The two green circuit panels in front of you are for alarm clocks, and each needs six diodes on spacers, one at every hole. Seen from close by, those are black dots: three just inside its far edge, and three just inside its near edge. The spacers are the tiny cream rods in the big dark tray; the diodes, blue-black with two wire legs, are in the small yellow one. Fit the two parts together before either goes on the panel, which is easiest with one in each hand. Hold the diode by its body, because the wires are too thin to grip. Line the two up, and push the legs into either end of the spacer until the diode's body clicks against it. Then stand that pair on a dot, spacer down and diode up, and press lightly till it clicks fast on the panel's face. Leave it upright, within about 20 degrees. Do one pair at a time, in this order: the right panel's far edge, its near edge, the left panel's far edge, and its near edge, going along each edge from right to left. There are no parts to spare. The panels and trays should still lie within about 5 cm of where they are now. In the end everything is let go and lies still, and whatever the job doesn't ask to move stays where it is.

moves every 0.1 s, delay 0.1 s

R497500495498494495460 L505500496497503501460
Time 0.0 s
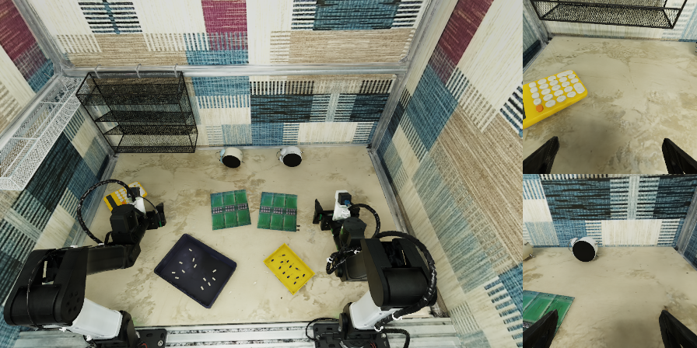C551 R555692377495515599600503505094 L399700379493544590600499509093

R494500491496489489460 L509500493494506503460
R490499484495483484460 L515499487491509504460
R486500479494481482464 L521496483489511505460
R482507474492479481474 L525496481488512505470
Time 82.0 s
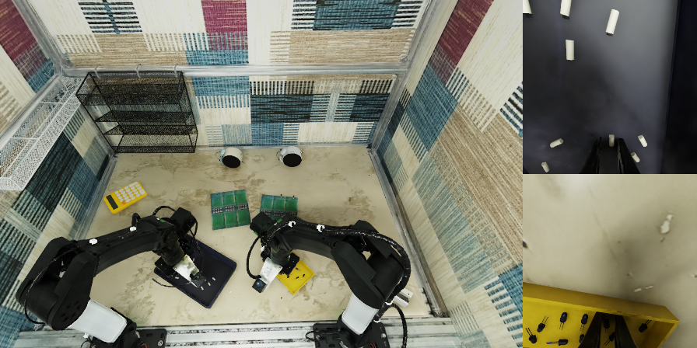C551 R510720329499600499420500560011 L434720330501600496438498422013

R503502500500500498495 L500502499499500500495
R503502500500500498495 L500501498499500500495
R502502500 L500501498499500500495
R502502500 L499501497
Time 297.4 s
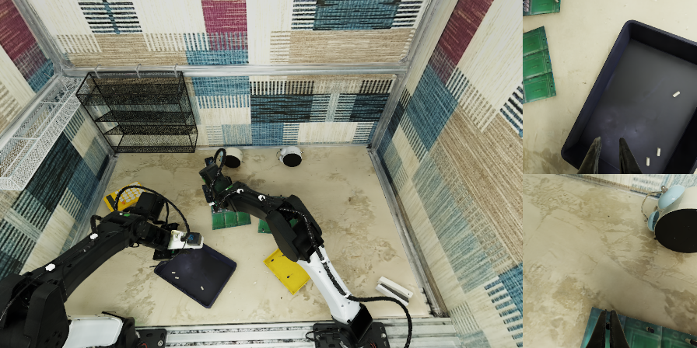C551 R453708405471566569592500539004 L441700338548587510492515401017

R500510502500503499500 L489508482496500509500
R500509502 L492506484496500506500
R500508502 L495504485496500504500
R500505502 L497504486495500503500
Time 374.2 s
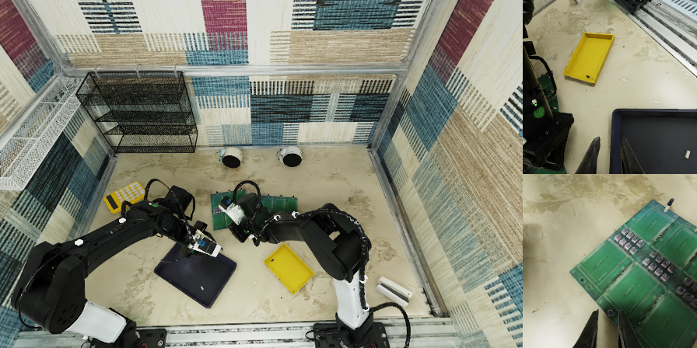C551 R471714368441570540557501582016 L466692331570569483452528417019

R513463491506484491495 L480517486507505520500
R519466487505482489500 L480518486508505520500
R524469483505481487500 L479519486508505520500
R525471480504480486500 L478522486507505521500
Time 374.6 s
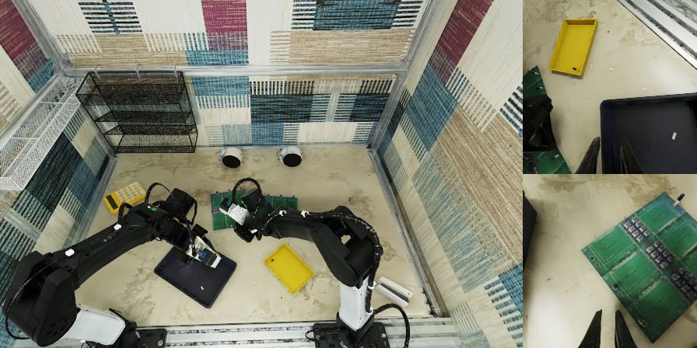C551 R477712362447580530544495590012 L464693328560579487443530423019

R525474479504479486500 L477525485506504521500
R526477479504479486500 L477527485506504521500
R528480479503479486500 L477526486507504521500
R528483480503479485500 L477525487508504521500
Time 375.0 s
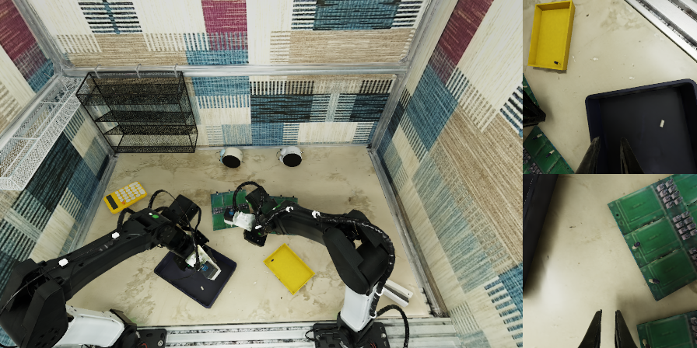C551 R485711354457589518526493596012 L461696324549587490436528428019

R528485482504480485500 L477525489508504521500
R528487483505480484500 L476525490508504521500
R529490484505480484500 L476525491509503521500
R526491485505481485500 L477523492508503520500
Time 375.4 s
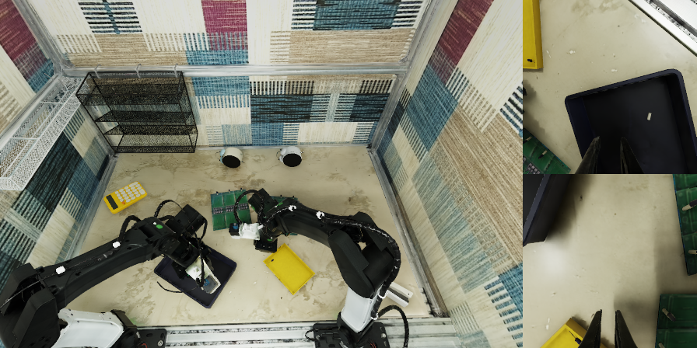C551 R495713346472596506505495600012 L459700321536593496428525435019

R519490491506486490500 L479519495507501517500
R515490493506487491500 L481517498506500515500
R514491494506489493500 L481517497505499514500
R513492494505490493500 L482516496505499513500
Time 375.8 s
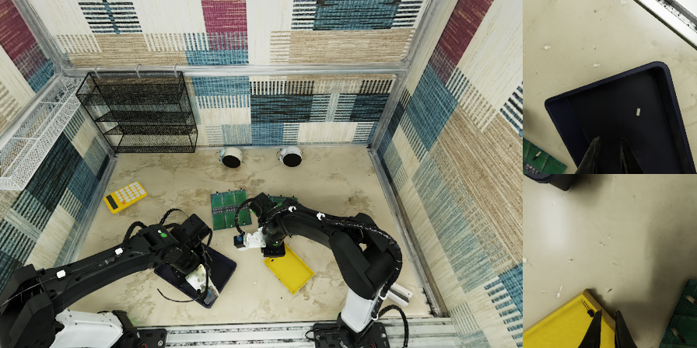C551 R502714341485599502490497599012 L457703319525597501422521441019

R512493495505491494500 L483514497505499512500
R509491497505492496500 L484512499504499511500
R507492498505493497500 L485512499504499510500
R506491499505493497500 L485512499503499510500
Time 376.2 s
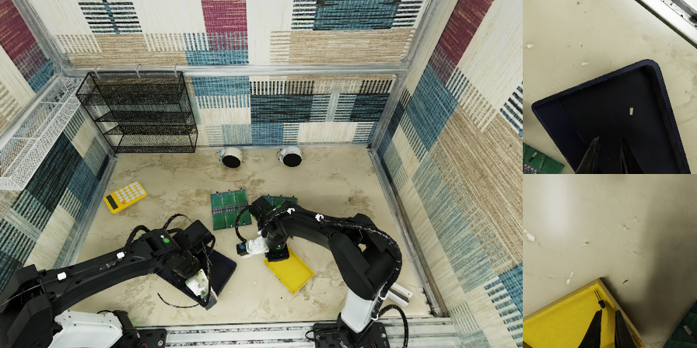C551 R506716338494600500481499598012 L455705317519598505420518443019

R506491499505493497500 L486513498503499510500
R506492499505493497500 L486512498503499510500
R505492500505495498500 L486512498503498509500
R503491501505496499500 L486511499502498508500
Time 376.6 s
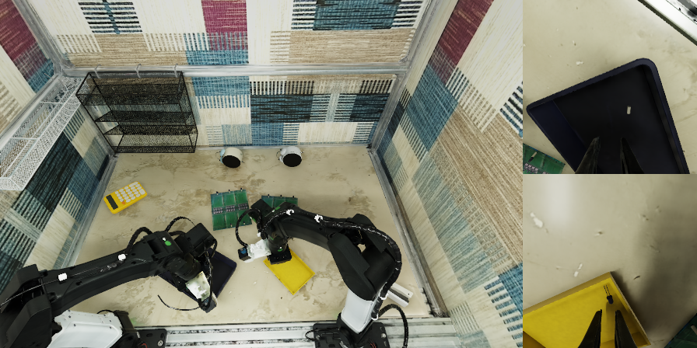C551 R508717336499600499476500597012 L455706317516599507418517445019

R500490503505498501500 L487511500502498507500
R499490504505498502500 L488509500501498507500
R498490504505499502500 L488509500501498506500
R498490504505499502500 L489509500501498506500
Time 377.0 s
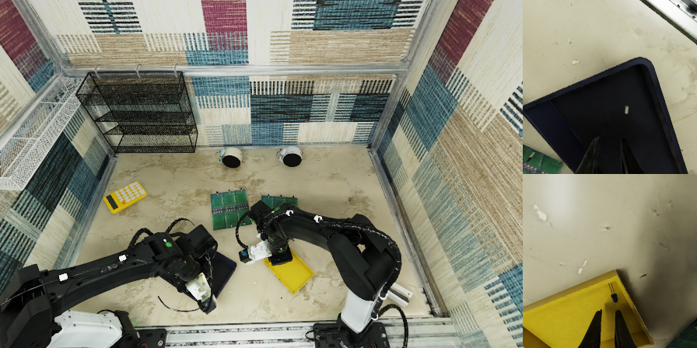C551 R508716336500600500475500597012 L454706317514599508418516445019

R498490504504499502500 L490508499501498505500
R498493503503499502500 L494505500500499504500
R499497502 L497503500
L498502500
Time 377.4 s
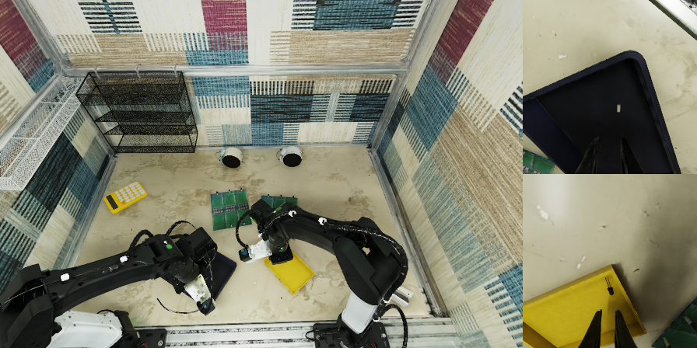C551 R508714337498600503474497596012 L452708317510599509418513444019

hold
hold
hold
hold
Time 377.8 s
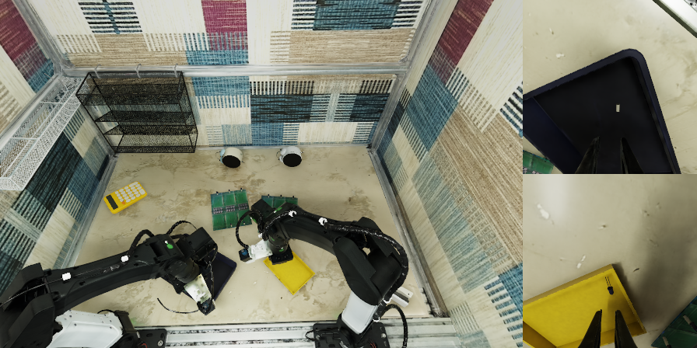C551 R508714337499600503473497596012 L452709317509599509418513444019

hold
hold
R499502500500493500500 L500504499499500501500
R499505500500485499500 L499508498498500503500
R499507501499478499500 L498512499497500504500
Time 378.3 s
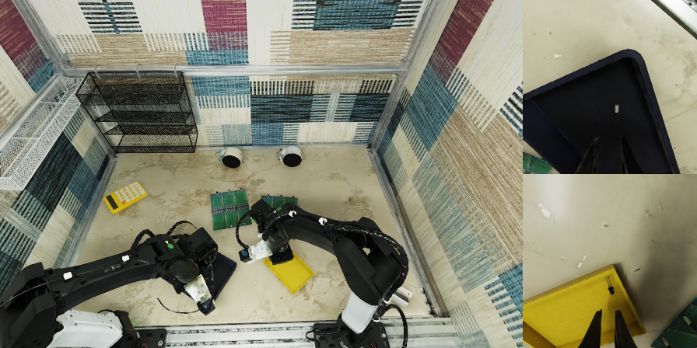C551 R508714337499600503471497596012 L451709317508599508418511444019

R498509501499474498500 L498513499496500505500
R498511501498480498500 L499514500497500504500
R498513500498488498500 L501514501498500503500
R499513500497494498500 L502511502499500502500
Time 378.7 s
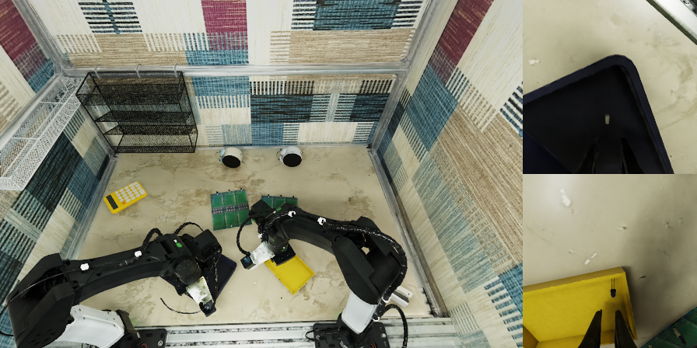C551 R508715337499600502451497587012 L450714316501600502417502444019

R499512500498497498500 L502510503499500502500
R499513500497498498500 L502510503
R499511500497499498500 L502507503
R499511500 L503506503500500500500
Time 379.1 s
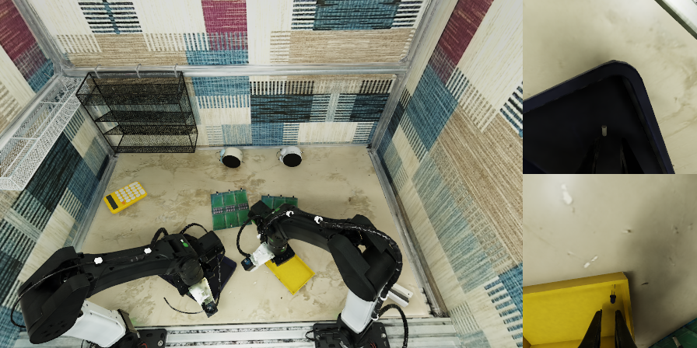C551 R508717337500600502449498586012 L450717316499600500417499444019

R498511502 L502508503
R497510503 L502508502
R497509502 L503505502
R497507502 L502502502
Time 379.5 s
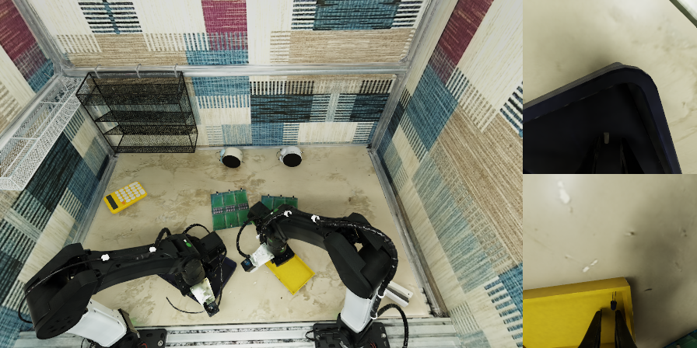C551 R508719337501600501448500586012 L451719316498600499417498444019

R498505502 L501502501
R498505501 L500502501
R498505501 L501502500
R498504501
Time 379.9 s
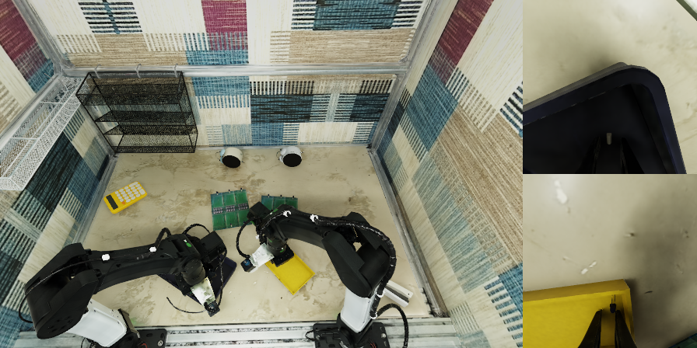C551 R508720337501600500448500586012 L451719316498600500417499444019

R498502502
R498500502
R498500501
R498500501
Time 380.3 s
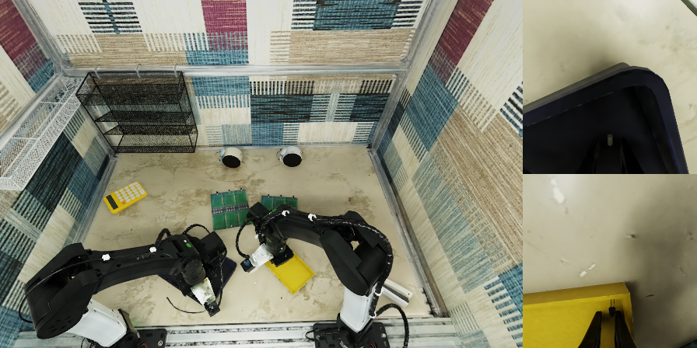C551 R508720337502600499448501586012 L451719316499600500417499444019

R498500501
R498500501
R498500501
R498500501
hold
R498500501
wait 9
R498497500
R496494500
R497497500
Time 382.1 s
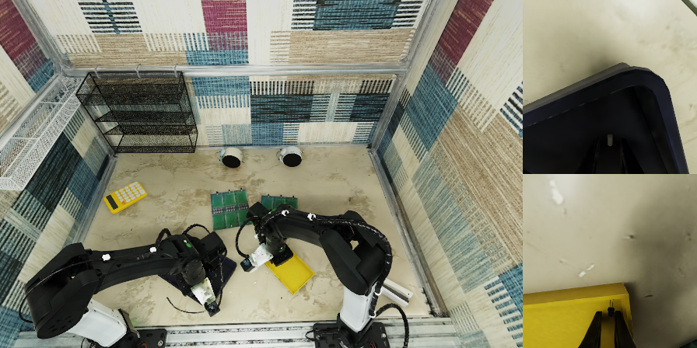C551 R507720338501600500448501586012 L451720316499600500417499444019

R502500497
R505502495
R505502495
R506502495
R506501495
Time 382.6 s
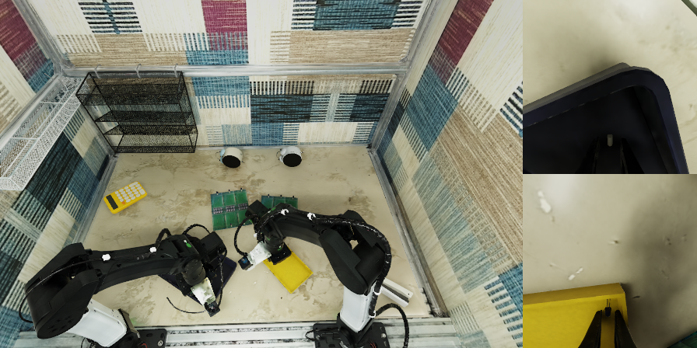C551 R505720339499600500448499586012 L451720316499600500417499444019

R506500495
R506500495
R506500495
R506500495
R506500495
R506500496
R506500497
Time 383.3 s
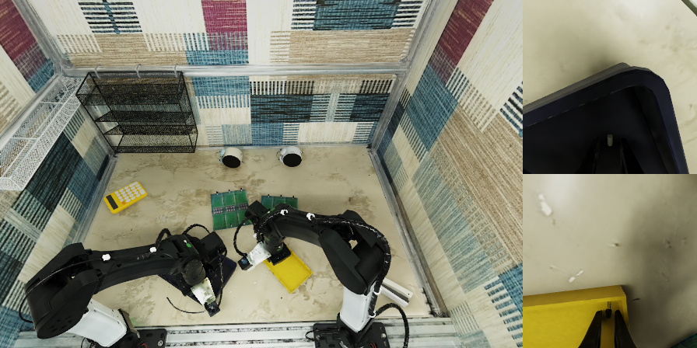C551 R505720338499600500448499585012 L451720316499600500417499444019

R506500497
R505500497
R503499498
R503499499
R503499498
R502499499
R502499498
R502499499
hold
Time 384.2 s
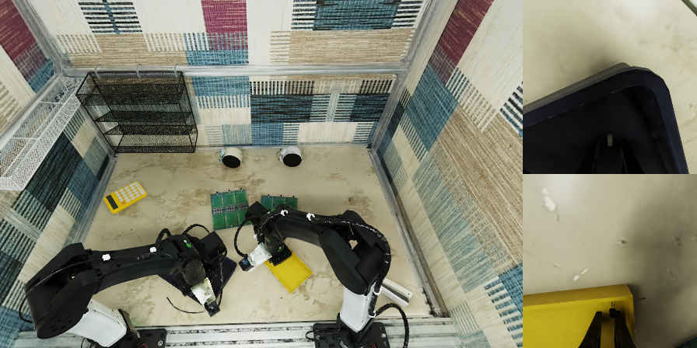C551 R506720338501600500448500586012 L451720316499600500417499444019

hold
hold
hold
R498499501
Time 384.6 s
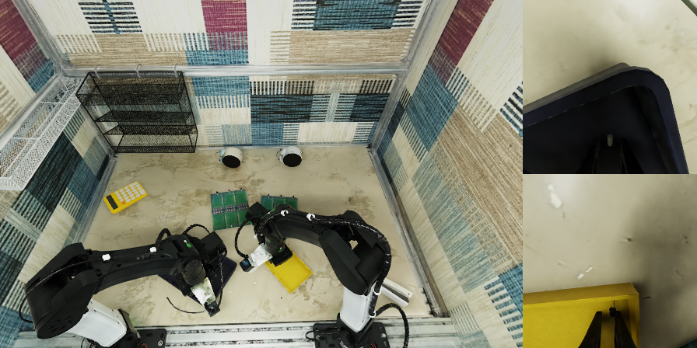C551 R507720337502600499448501586012 L451720316499600500417499444019

R498499501
R498499501 L500501500
R497500501 L500502499499500501500
R497501501 L500502499
R498503501500500500500
R498503501500500500495 L500502500499500500495
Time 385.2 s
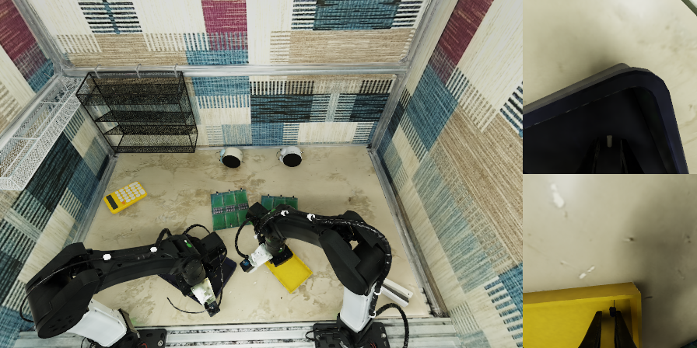C551 R507720337502600499448502586012 L451720316498600500417499444019

R498503501500500500495 L500501500499500500495
R498503501500500500495 L499501499499500501493
R498503501 L499501499499500501494
R498503501 L499501499499500501495
